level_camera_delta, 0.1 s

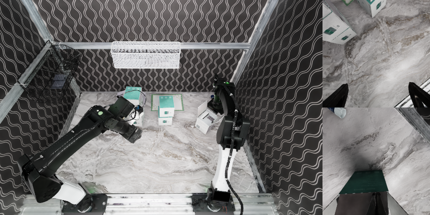R 341 770 582, 17 98 10, 65 -3 -76, 0. L -134 661 390, 26 91 32, 78 0 -63, 92. Camera 895, 1 78 63, 100 -1 0

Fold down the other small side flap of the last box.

R475500485507500498500 L500500500500500500501
